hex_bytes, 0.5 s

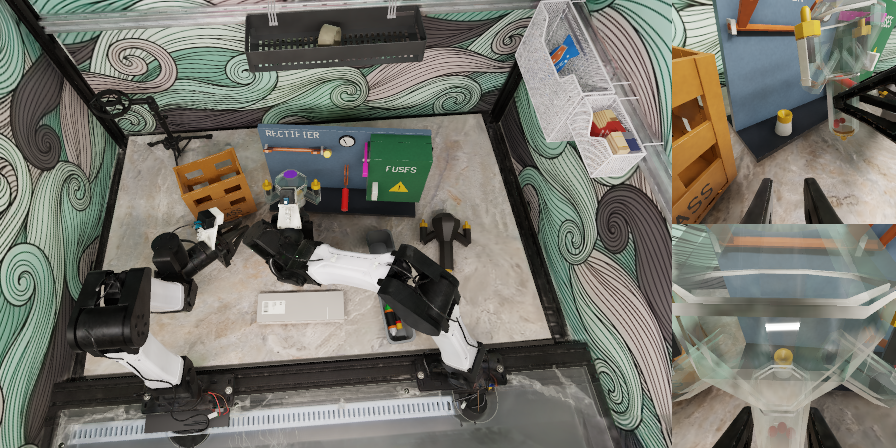R -110 856 470, -1 43 90, 100 1 1, 34. L -238 876 443, 68 15 71, 73 -8 -68, 23. Camera 992, -1 89 46, 100 1 0

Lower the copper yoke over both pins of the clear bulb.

82978F92A82F9657F3C14800800800800800800C31
